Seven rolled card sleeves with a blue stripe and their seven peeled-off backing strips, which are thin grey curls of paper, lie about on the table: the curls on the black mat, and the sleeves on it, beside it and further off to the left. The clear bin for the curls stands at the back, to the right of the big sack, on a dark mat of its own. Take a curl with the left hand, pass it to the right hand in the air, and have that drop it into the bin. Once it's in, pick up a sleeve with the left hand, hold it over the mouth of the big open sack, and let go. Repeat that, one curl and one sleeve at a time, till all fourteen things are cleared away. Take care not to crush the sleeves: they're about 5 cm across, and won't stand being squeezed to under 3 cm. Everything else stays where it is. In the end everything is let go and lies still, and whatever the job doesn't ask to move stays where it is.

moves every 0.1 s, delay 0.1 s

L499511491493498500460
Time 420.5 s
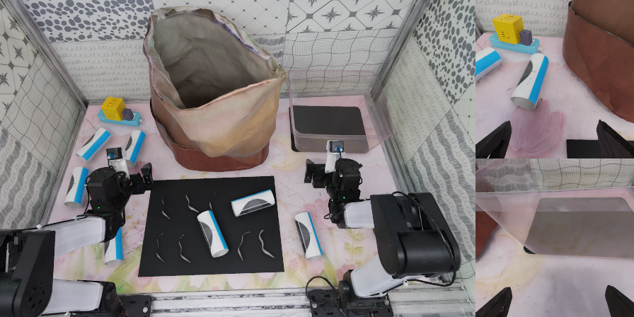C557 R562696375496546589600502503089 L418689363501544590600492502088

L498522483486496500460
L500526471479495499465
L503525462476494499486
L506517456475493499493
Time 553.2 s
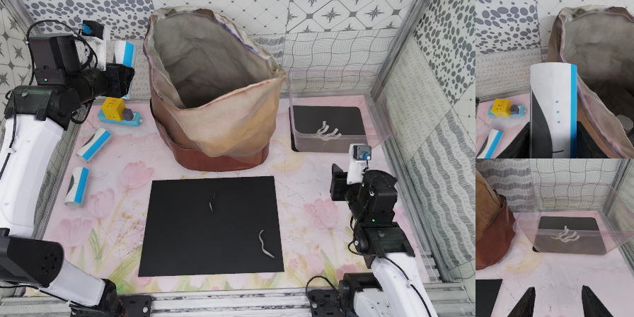C557 R566665351500540592600498501044 L432613386524545586597495476041

R496516497495498500500 L568443513523507495500
R496516497496498500500 L573464519519507495500
R496514498496498500500 L568486519514506497500
R497514498496498500500 L560496516511505497500
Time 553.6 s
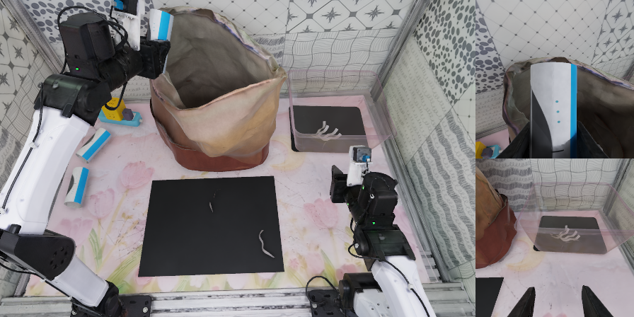C557 R566666350499540591600498502044 L458601390537528588592497462041

R497511499497498500500 L539495510508502498500
R498509499 L525495506507501498500
R499505499 L509490504506499498500
L501488502505498498500
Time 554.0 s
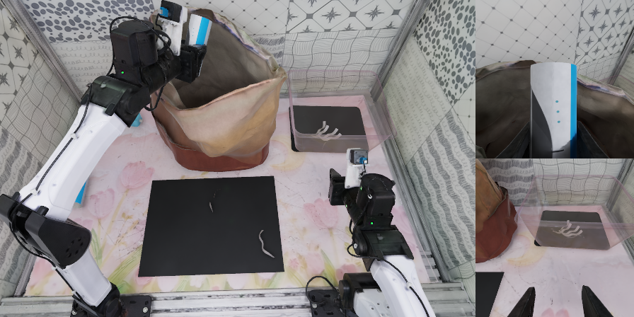C557 R565669350498543590600498503044 L474605393544526586589498455041

L497487502505497499500
L496489502504497499500
L496489502504497499500
L496490502503498499500
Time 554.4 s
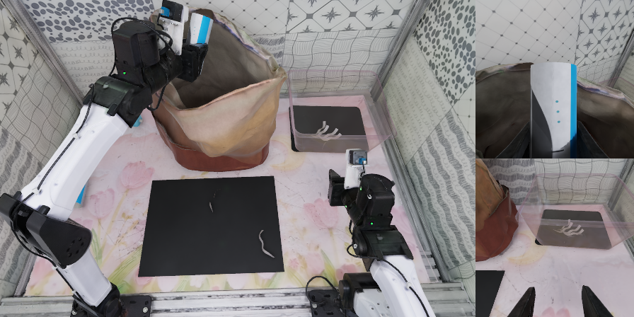C557 R565669350497543590600498504044 L474605393544524587589499455041

L497491501503498499500
L498492500
L498493500
L498495500
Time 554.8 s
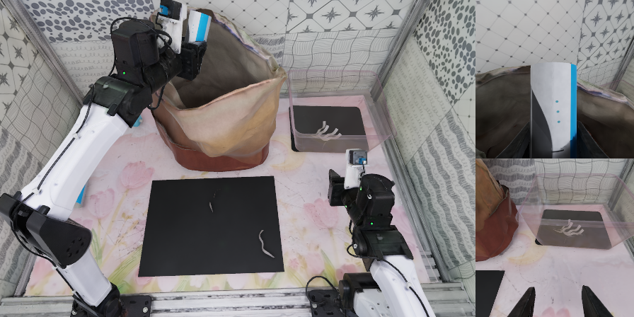C557 R565669350497543590600498504044 L473604394542523588590499457041

L499495499
L500496498
L500496498
L499497499
L499497499
L500498499
hold
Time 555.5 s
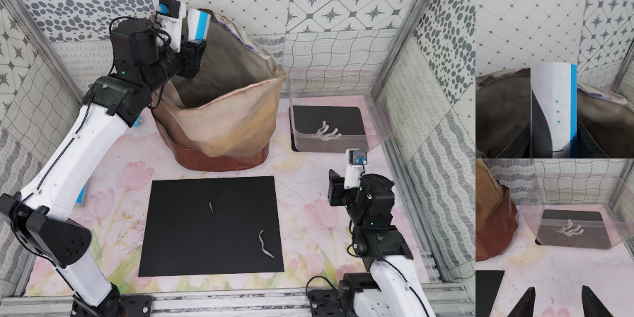C557 R565669350497543590600498504044 L473603394542521588590499457041

hold
hold
L500500499500500500525
L500500499500500500525
L500500499500500500515
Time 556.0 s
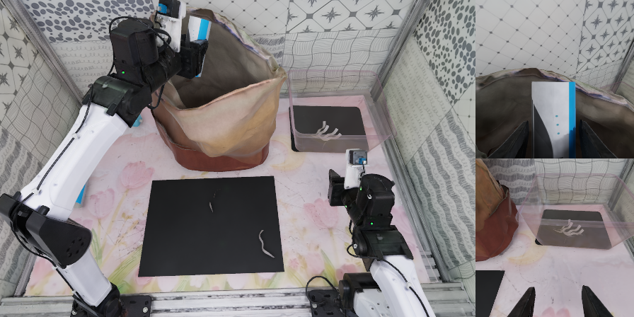C557 R565669350497543590600498504044 L473602394542521588590499457058

hold
hold
hold
hold
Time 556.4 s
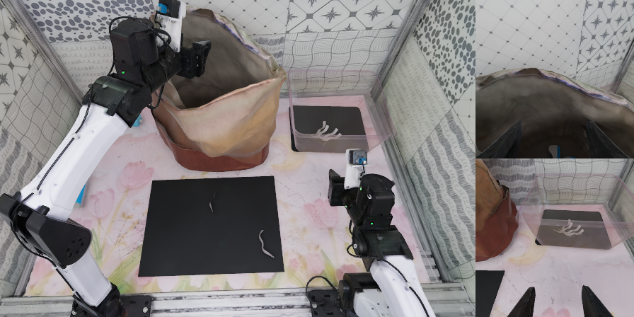C557 R565669350497543590600498504044 L473602394542521588590499457065

hold
L492508492492496501500
L485517484484492502500
L478512462479487501500
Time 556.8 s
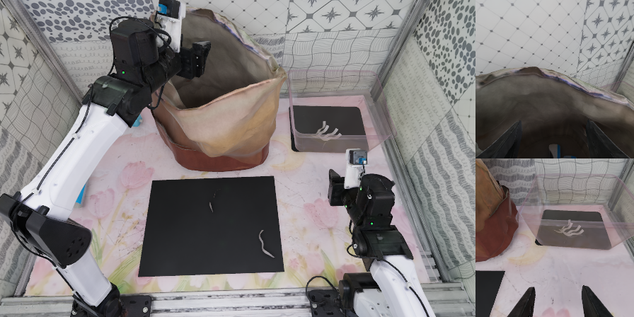C557 R565669350497543590600498504044 L473604394540524588591498459065

L476501442478483500500
L479494420479483499500
L481493409481483498500
L483507407480484499500
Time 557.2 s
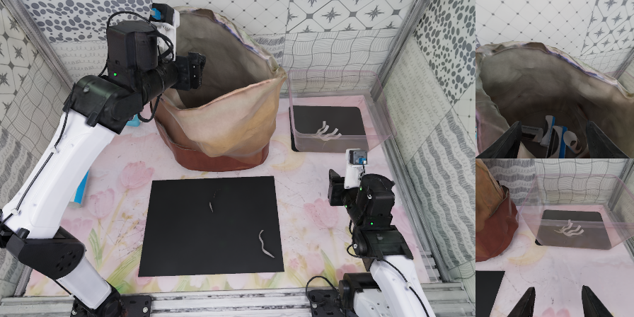C557 R565669350497543590600498504044 L471601376531539587595490470065

L485520411479483499500
L495535421478485499500
L503545429477486499500
L513560442476487501500
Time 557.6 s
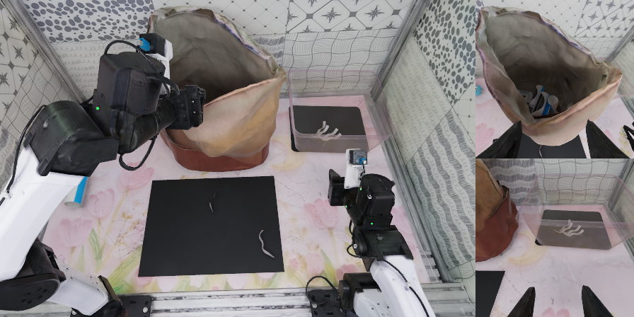C557 R565669350497543590600498504044 L475601346529550582596479479065

L520572452476487503500
L525584463475486505500
L530591469475486507500
L532594473475485508500
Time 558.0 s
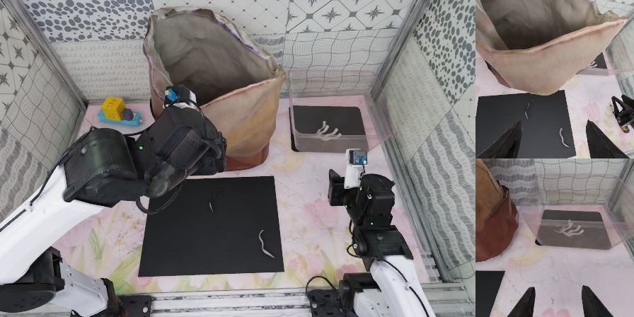C557 R565669350497543590600498504044 L485618330526566570596473490065

L532593472476486508500
L532592471475486507500
L531592470475486506500
L530592471474486506500
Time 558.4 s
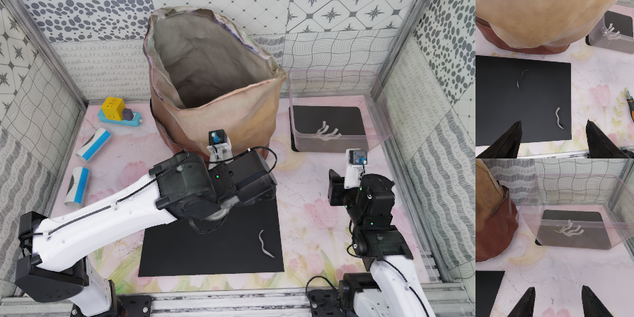C557 R565669350497543590600498504044 L499648322514584553597478509065

L529593472474486506500
L526594474474485506500
L523595475474485507500
L516588478477487508500
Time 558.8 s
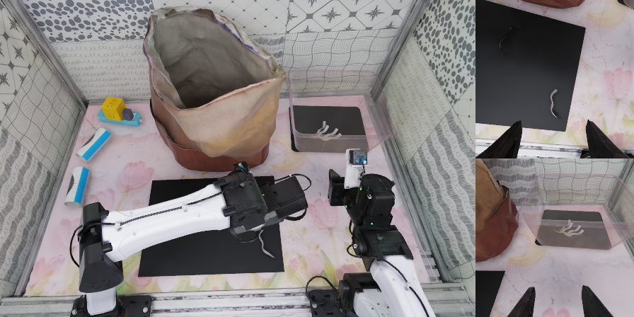C557 R565669350497543590600498504044 L509671317507593536596483524065

L511581481480488509500
L502562485485491509500
L495548488489494510500
L491529492492496509500
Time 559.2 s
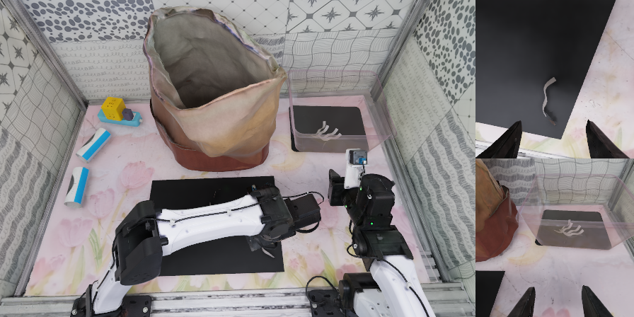C557 R565669350497543590600498504044 L517693313502598520593491535065

L488518495495497508500
L487513496496498508500
L487511497497498507500
L486511497497498508500
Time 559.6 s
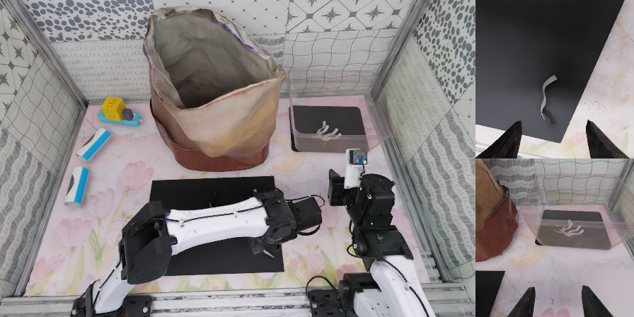C557 R565669350497543590600498504044 L518696312502598518593492536065

L486511497497499508500
L486510497497499508500
L488507498497499506500
L492503500498499504500
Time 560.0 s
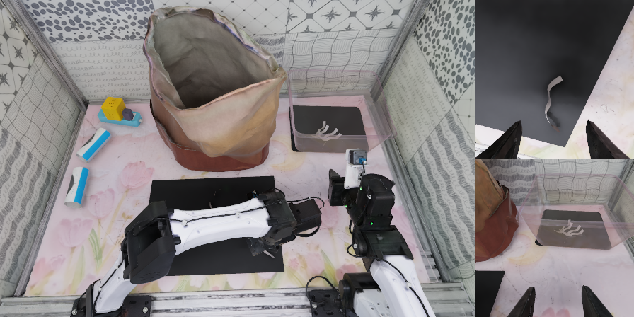C557 R565669350497543590600498504044 L516698311497599516593496537065

L495500500
hold
hold
hold
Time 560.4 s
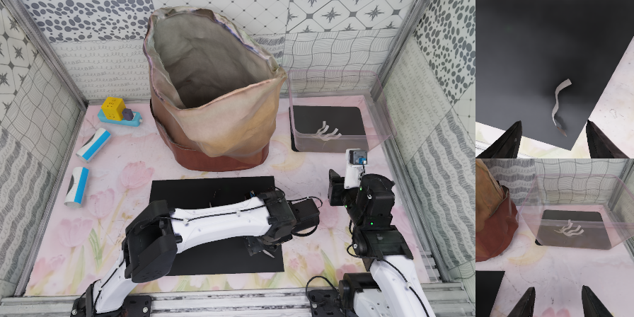C557 R565669350497543590600498504044 L514698311494599514592500538065

hold
L505503503501500498469
L509507507502500496469
L508517510502499496483
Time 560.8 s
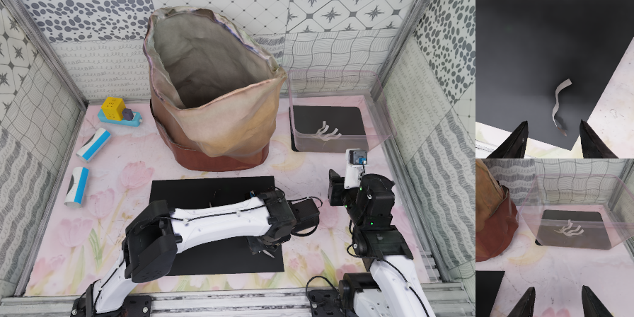C557 R565669350497543590600498504044 L514699311495599514592499538044

L504527512501499497500
L498531509500499500500
L495530505500499502500
L497521502
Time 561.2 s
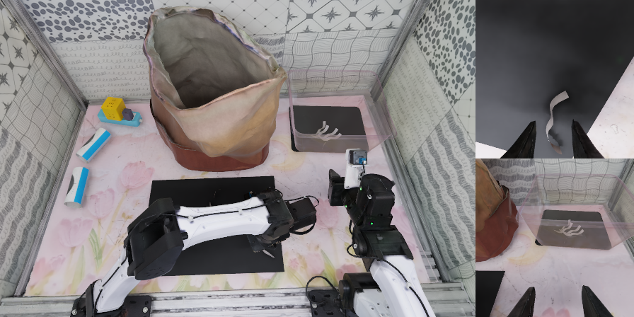C557 R565669350497543590600498504044 L514705314496599515591498540035

L498513501500501501500
L499507501
L499506501
L499505501
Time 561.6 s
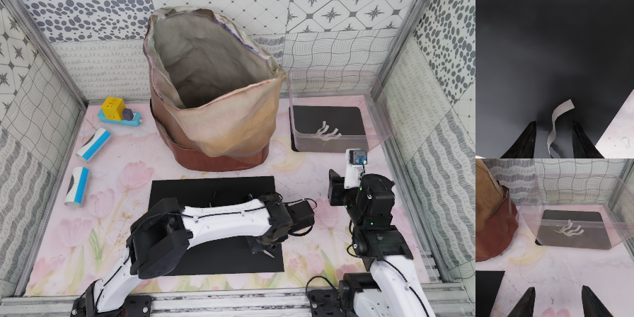C557 R565669350497543590600498504044 L514708314495599514591499541035

L499505501
L499505501
L499505501
L498505501
L498504501
L499502501
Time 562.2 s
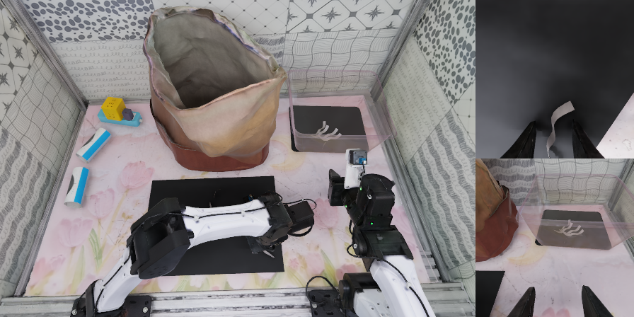C557 R565669350497543590600498504044 L513709314495599514591499540035

hold
hold
hold
L499499500500500500470
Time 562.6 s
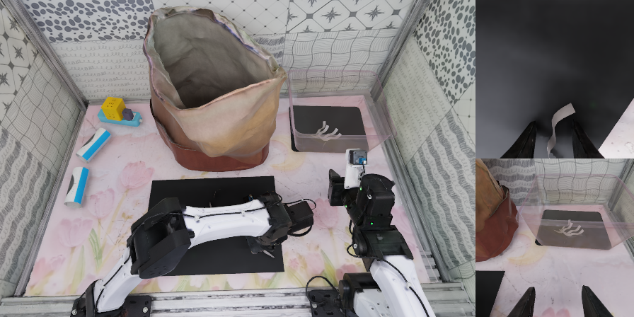C557 R565669350497543590600498504044 L513709314494599514592499540035

L500499500500500500470
L500499500500500500486
hold
hold
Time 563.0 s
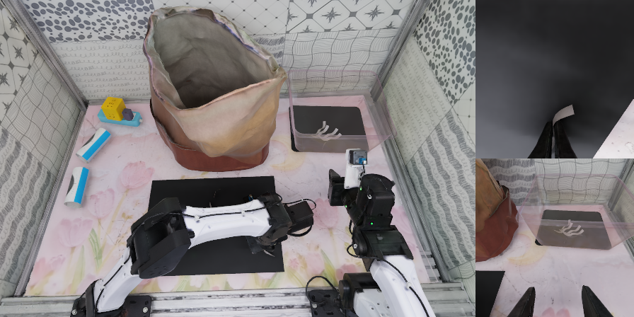C557 R565669350497543590600498504044 L513710314494599514592499540002

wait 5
L496493498500500502500
L492486495499500503500
R492503496499495499500 L507476497499500494500
R484507492497490498500 L526466501499501483500
R470511484497482496500 L522452506499501471500
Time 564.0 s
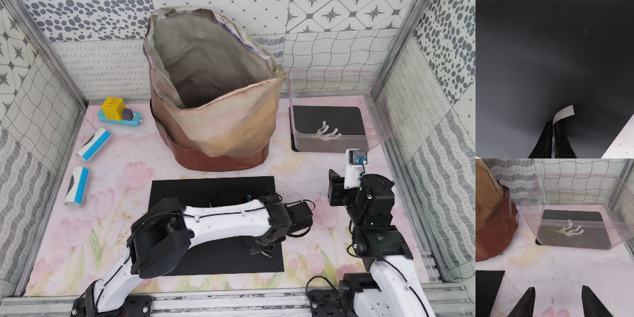C557 R564670350496544590600497506044 L512709313493599512592501540002

R459513477496476495500 L512438511498500463500
R450513470497470494500 L488437515498498461500
R446512467498467493500 L479443519498497461500
R445513464499465493500 L475462516499497467500
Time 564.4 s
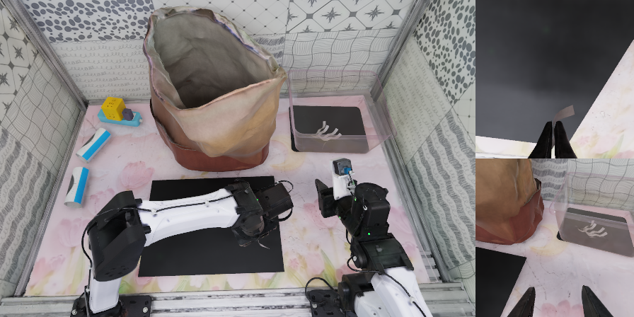C557 R552670343478543588596493527044 L507696316519598511588479543002

R445515462498465493500 L476476512499497473500
R448514461499465493500 L485484508500498480500
R450511460500465494500 L490487505501499485500
R453510460502465494500 L502486503502501488500
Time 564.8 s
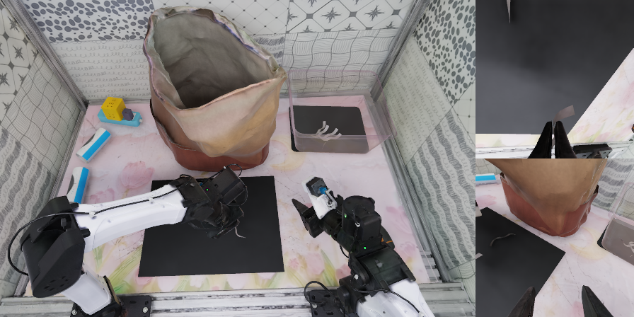C557 R535672332450542576579487559044 L494692320535593511579464550002

R453509459502465494500 L507486502503501491500
R454507458503465495500 L510486502503502492500
R456505459504466496500 L509487501503501493500
R457499471506473500500 L508487501502501493500
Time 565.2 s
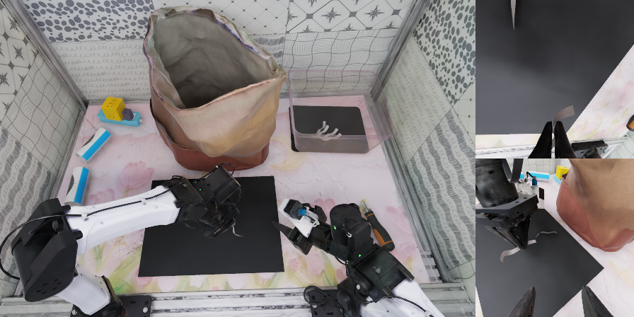C557 R520673320428543555552481583044 L493692320538592511577462550002

R456492483509479503500 L508487501502501493500
R456497496507486504500 L507489501502501494500
R457504506505492504500 L504493500501501496500
R464514510501496501500 L502498500
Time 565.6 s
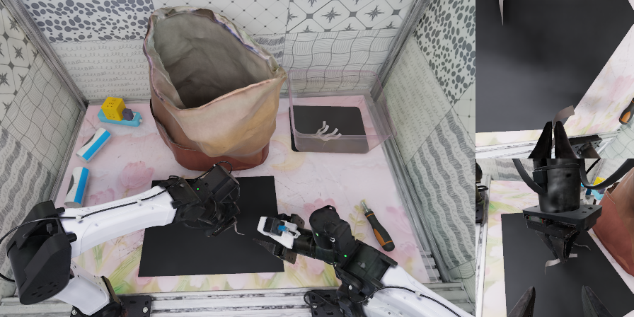C557 R507676312417542537531479593044 L494689320543589512576457549002

R469518509500498500500
R478512507500500500500
R485509504499500500500
R491500503
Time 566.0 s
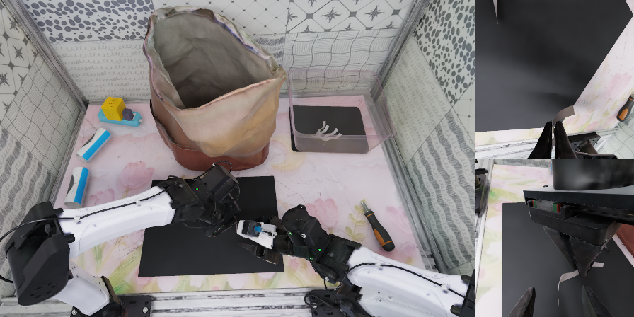C557 R498686313419549531525481595044 L495688320544589512575456549002

R495498503
R496495501
R497496501
R497497500
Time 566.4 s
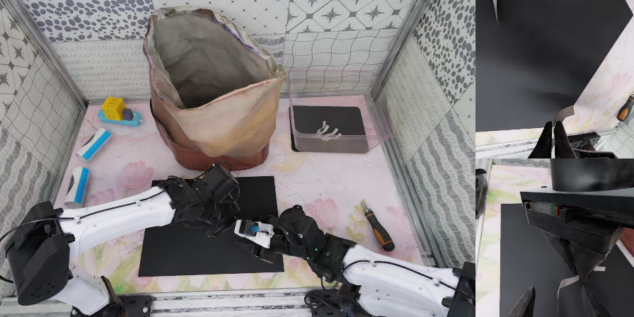C557 R497686313419549532526480595044 L495688320544589512575456549002

R497498500
R498498500
R498498501
R499497501
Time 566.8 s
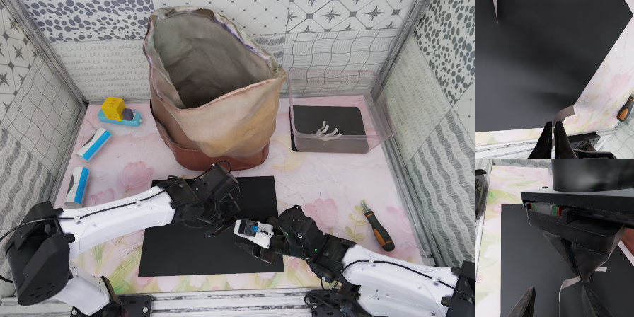C557 R497686313419549532526481595044 L495688320544589512575456549002

R499497501
R499497501
R499497501
R499497501
R499498501
hold
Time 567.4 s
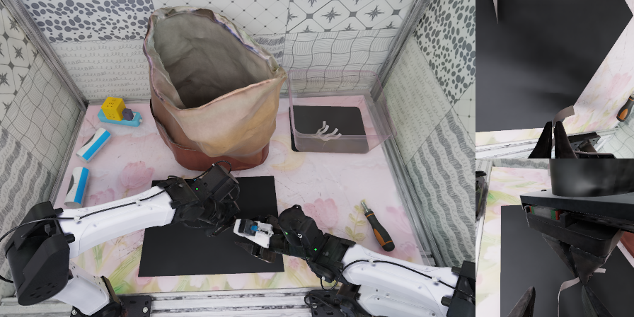C557 R496686313418548532526481595044 L495688320544589512575456549002

hold
hold
R500501500500500500462
R500501500500500500462
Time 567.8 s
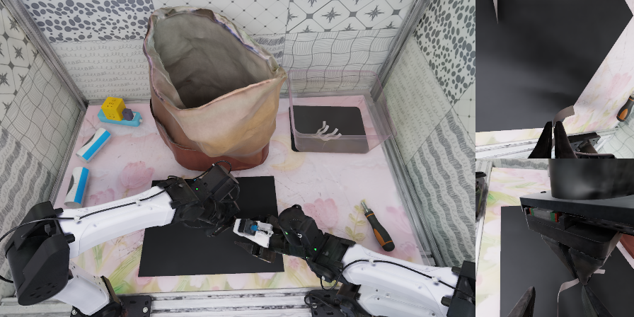C557 R496686313418548532526481595035 L495688320544589512575456549002

R500500500500500500480
hold
hold
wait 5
L500500500500500500540
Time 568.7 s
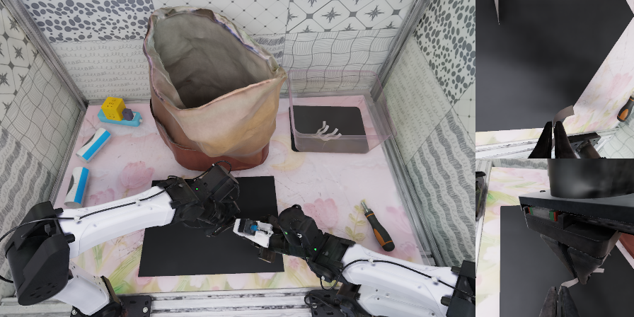C557 R496686314419548532526481595004 L495688320544589512575456549002

L500500500500500500540
L501500500500500500540
L501500500500500500534
L501500500500500500525
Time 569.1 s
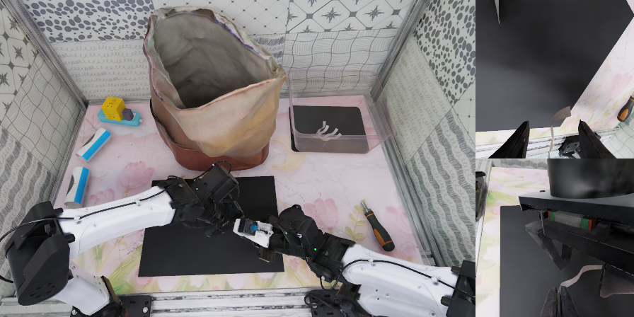C557 R496686314419548532526481595003 L494688320544589512575456549058

L501499500500500500509
hold
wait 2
L491495496498501503500
L481490491496503505500
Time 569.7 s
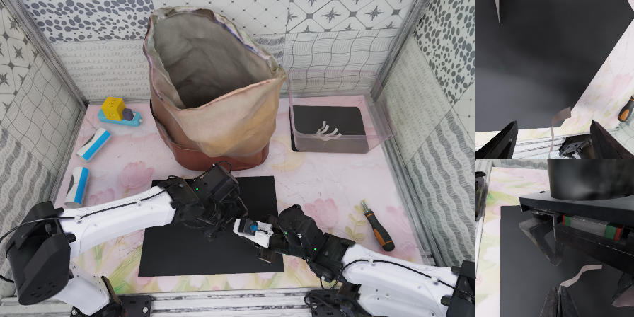C557 R496686314419548532526481595003 L494689320543589512576457549074

L475476496499502504500
L474461504502501501500
R508503500499502500500 L467463507507502500500
R515506501498504500500 L460473506509503501500
